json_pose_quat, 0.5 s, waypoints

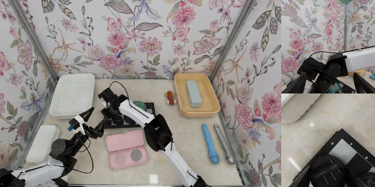R 428 131 51, 34 35 -87, 71 -70 0, 60. L 266 132 276, 73 -57 36, -62 -79 0, 82. Camera -128 -48 898, 64 -1 -77, 0 -100 1
{"right": {"position": [0.428, 0.131, 0.051], "rotation": [0.100, -0.892, -0.373, -0.235], "gripper": 0.060}, "left": {"position": [0.266, 0.132, 0.276], "rotation": [0.271, 0.533, -0.182, 0.780], "gripper": 0.082}}

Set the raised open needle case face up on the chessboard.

{"right": {"position": [0.421, 0.125, 0.080], "rotation": [0.098, -0.893, -0.374, -0.230], "gripper": 0.071}, "left": {"position": [0.211, 0.094, 0.208], "rotation": [0.219, 0.636, -0.311, 0.672], "gripper": 0.006}}
